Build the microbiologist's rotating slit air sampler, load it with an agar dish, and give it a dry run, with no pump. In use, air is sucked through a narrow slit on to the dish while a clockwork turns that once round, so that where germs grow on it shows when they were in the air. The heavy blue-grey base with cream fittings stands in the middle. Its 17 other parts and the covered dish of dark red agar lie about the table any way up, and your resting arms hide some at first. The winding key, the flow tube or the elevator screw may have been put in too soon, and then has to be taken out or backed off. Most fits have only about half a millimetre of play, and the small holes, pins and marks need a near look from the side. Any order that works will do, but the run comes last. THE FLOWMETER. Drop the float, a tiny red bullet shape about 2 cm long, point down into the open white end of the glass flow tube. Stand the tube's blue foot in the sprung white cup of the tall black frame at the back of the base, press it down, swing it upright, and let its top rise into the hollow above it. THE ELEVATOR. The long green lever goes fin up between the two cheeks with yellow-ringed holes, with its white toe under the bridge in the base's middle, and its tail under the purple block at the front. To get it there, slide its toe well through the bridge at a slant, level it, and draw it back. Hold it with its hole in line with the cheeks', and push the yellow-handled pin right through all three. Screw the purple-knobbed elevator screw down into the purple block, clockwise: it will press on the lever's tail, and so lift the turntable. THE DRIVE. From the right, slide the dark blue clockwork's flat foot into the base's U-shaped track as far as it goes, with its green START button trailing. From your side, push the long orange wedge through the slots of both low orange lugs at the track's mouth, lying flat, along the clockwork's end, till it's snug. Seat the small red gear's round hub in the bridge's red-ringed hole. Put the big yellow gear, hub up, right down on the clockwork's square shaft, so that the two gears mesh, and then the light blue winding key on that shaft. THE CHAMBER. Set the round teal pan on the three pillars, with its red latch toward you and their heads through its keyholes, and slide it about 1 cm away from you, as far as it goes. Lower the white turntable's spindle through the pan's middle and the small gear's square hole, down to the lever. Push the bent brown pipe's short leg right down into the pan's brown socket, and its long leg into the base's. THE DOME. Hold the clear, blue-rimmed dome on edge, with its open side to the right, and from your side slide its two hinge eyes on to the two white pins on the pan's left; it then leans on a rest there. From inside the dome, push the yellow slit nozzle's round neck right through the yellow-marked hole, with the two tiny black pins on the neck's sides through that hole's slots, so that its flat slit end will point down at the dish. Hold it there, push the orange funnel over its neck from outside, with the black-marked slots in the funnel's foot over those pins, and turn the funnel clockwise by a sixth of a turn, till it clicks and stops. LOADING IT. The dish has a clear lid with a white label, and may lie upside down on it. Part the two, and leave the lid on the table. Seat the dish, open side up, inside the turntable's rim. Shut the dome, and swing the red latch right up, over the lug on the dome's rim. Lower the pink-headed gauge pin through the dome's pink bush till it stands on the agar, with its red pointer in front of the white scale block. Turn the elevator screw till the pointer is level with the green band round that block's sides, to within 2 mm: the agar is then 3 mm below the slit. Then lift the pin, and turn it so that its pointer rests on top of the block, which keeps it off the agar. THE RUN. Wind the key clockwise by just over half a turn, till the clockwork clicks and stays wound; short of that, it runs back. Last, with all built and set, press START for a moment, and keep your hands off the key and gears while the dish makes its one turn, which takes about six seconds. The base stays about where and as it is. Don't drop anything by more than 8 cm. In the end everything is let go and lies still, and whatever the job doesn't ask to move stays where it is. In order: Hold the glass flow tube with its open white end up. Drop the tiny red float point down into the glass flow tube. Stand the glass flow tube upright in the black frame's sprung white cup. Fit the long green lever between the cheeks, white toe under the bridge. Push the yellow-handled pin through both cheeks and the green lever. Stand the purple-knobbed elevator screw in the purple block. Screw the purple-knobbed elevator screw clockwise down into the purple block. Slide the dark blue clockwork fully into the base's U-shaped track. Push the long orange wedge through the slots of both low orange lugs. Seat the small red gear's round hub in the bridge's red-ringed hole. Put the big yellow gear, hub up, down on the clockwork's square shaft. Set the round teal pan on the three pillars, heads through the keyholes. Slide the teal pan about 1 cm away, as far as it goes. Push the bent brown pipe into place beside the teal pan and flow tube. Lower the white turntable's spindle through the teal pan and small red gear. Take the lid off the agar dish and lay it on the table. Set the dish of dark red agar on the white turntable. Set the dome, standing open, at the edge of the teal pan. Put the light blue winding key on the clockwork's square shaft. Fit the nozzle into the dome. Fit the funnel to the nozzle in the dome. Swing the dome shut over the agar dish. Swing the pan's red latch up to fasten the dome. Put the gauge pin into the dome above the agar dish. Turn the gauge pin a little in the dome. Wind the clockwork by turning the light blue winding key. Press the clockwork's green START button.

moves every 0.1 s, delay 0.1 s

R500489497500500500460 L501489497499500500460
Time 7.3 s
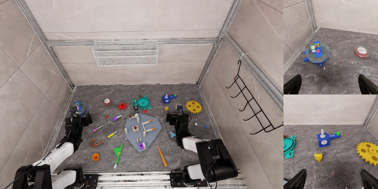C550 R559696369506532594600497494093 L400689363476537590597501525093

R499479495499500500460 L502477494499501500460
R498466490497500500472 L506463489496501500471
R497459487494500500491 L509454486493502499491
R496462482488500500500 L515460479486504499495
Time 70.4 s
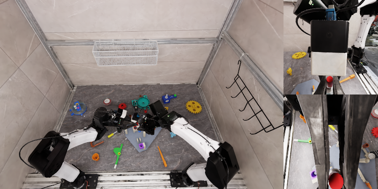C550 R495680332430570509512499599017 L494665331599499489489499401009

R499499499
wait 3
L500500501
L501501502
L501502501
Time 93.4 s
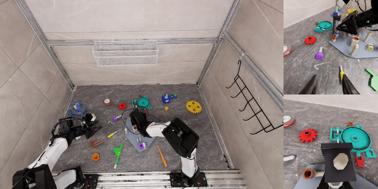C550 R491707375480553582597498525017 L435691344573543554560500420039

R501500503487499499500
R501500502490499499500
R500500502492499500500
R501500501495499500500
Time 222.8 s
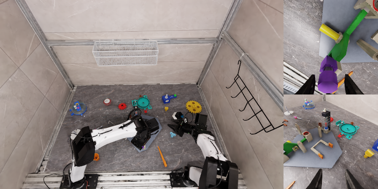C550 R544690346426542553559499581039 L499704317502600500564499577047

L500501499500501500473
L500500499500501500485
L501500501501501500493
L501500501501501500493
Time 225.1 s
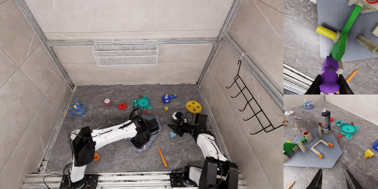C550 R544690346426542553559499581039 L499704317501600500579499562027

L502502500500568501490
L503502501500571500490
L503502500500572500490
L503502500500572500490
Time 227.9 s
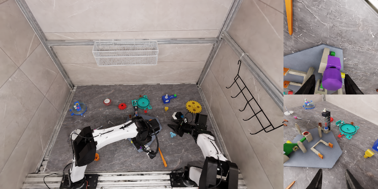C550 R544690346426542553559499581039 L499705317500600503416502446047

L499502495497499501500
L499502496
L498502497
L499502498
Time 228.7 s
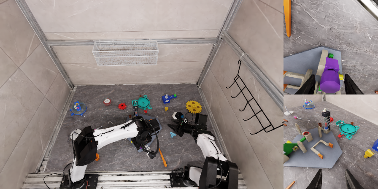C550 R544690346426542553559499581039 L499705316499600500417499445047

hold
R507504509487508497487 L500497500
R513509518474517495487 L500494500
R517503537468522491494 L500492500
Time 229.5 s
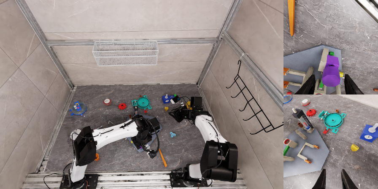C550 R548687366445566551576514564027 L499703316500600500417500445047

R523515562473529480500 L499492499
R521522561477528479500 L498490499
R519526559480527479500 L498488500
R512526560488521483500 L503482504499493490500
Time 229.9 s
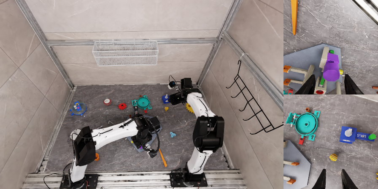C550 R552689391470584545591511540027 L499700316500600500417500445047

R506524561495516486500 L508475509498487479500
R504526542497511491500 L490472516496478471500
R502527526497507494500 L474467521496472466500
R503520508496504496500 L463468523496469464500
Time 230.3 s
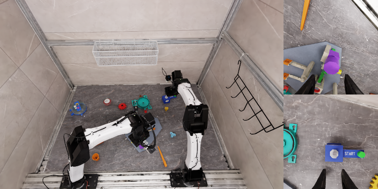C550 R552697410486589543596502527027 L495697319513599496426507433047

R503510504498503497500 L464470524497469463500
R502503503499502497500 L467476523497470463493
R501501503 L468478524497471463493
R501501503 L466479525498471463495
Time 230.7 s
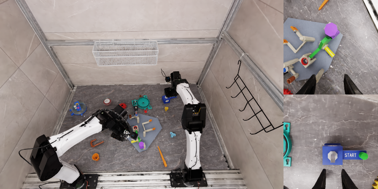C550 R553700411488591541597501525027 L477691325542591500461518410043

R500504502 L465478526499471462500
R500504501 L464478527500471463500
R500504501 L463478528501471463500
L460480530503471464500
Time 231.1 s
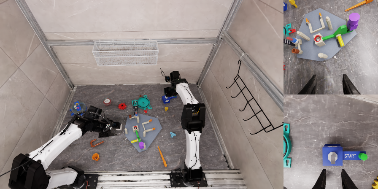C550 R552700411489591540597500525027 L460690333565574516504518402041

L457482530504470466500
L458487526504472470500
L458491523504474474500
L467496516504480481500
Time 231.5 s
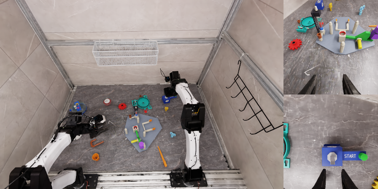C550 R552701411490591540597500525027 L443691341574555540544505411041

L474500510503485487500
L487496506505493493500
L494493504506497496500
L500492503507500498500
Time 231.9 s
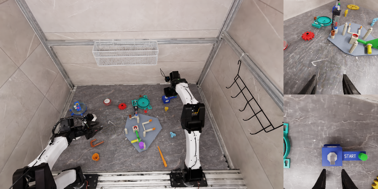C550 R552701411490591540597500525027 L435693343572547551560495420041

L500493502507501499500
L500494501507501500500
L500495501506501500500
L500495501506500500500
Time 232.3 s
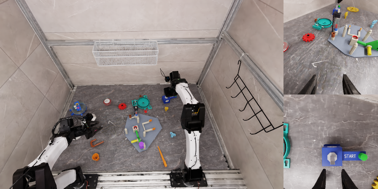C550 R552701411490591540597500525027 L435692343573546552560496420041

L500495502505500500500
L499496501503500501500
L499498501
hold
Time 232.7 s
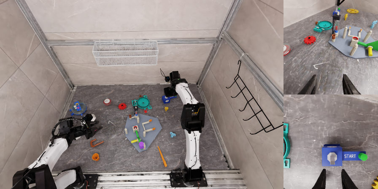C550 R552701411490591540597500525027 L435691344573543553559499420041

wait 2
R499506502501499500500
R498513504
R498513504
R498518504
R498521504
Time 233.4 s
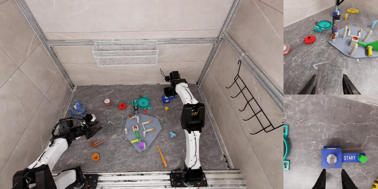C550 R552701413490590542597500525027 L435691343573543553560499420041

R497522504500499500500 L500499502
R497522504
R497518503
R497517504
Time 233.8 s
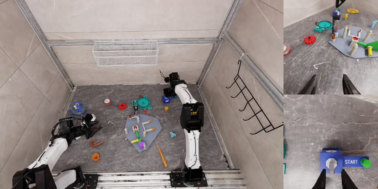C550 R552705414490590542597499524027 L435691344573543553559499420041

R497517503
R497517503
R497515501
R497512500
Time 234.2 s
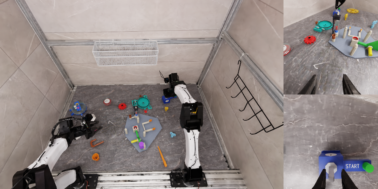C550 R552707415490590542597499525027 L435691344573544553560499420041

R497509500
R497508500
R498508500
R498508499
R498508499
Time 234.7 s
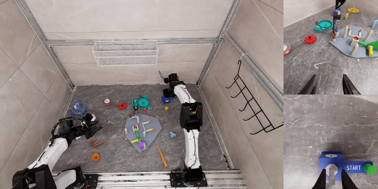C550 R552708416490590543597499525027 L435691344572544554560499420041

R499507498
R499504499
hold
hold
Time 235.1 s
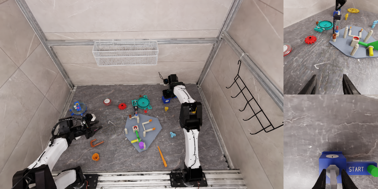C550 R551710415490590542597499525027 L435691344572544554560500420041

hold
R500500500500500500473
R500500500500500500473
R500500500500500500491
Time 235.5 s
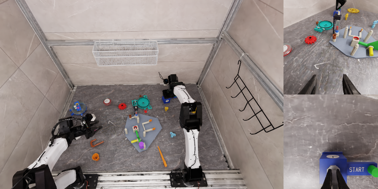C550 R551710415490590542597500525009 L435691344572544554560500420041

R501500500500500500492
R501500500500500500492
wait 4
R501497490495500500491
R502493480490500500491
R501469490496501500491
R500446503504502500491
R491438493510502501492
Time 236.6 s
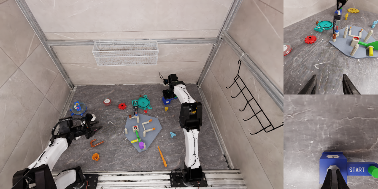C550 R551708413490592537597501525009 L435691344572544554560499420041

R482438477512502501492
R474451448508502501492
R470451440509502502492
R471453441511502502492
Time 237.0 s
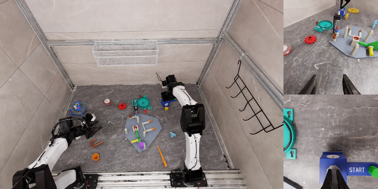C550 R545703399490593534597500526009 L435691344572544554560499420041

R473459444512504502491
R474467449513504503492
R473472450513504503491
R473483460513501504492
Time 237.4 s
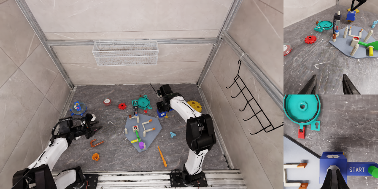C550 R535700375489593535596500528009 L435691344572544554560499420041

R474491470514499505492
R487503484510500503492
R498511492506502501492
R502500505506504501492
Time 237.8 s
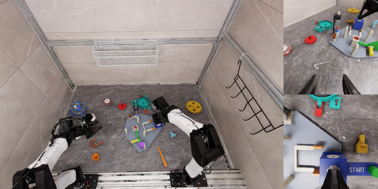C550 R528706359487593535594501533009 L435691344572544554560499420041

R502490511508504502491
R503489509506503501491
R503489508505503501491
R503489506505503501491
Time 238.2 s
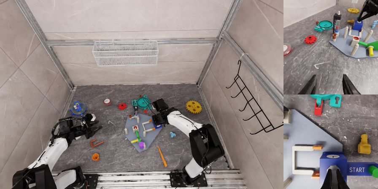C550 R528708360487592537595500532009 L435691344572544554560499420041

R503489507505503501491
R502489506504502501491
R502489505504502501491
R501489505504501501491
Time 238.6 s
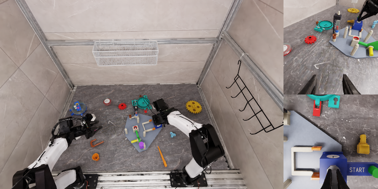C550 R528707360488592538595500531009 L435691344572544554560499420041

R500490504503501501491
R499493503
R499497502
R499498502
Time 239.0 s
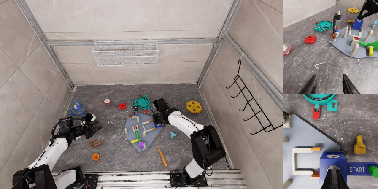C550 R528706361488591540596500530009 L435691344572544554560499420041

R499498502
R499498502
R499498502
R499498502
R499498502
R499498502
R499498502
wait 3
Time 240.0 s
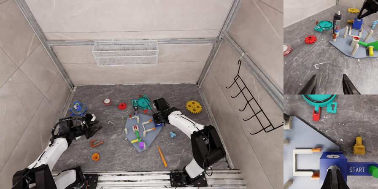C550 R528705361488590541596500529009 L435691344572544554560499420041

hold
R499504499
R499507499
R499507499
R499511498
R499514497499499500491
R499515495
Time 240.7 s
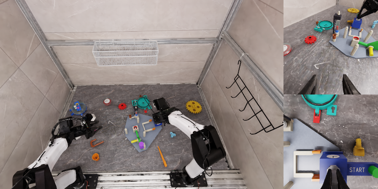C550 R528704362487590543596500529009 L435691344572544554560499420041

R498516493
R496516491497499499491
R494516491497500499491
R494516490497500499491
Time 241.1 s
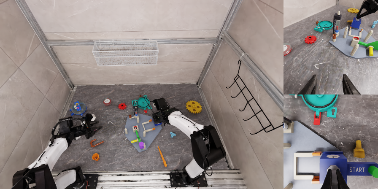C550 R528704363486589544596500529009 L435691344572544554560499420041

R492516489496500499491
R493516489496500498491
R493516489496499499491
R491516489496499499491
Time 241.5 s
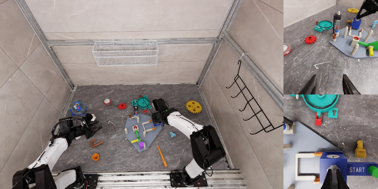C550 R526704363488588545596499528009 L435691344572544554560499420041

R489516488496499499491
R488516488495498500491
R486516488495498500491
R483516487495497501491
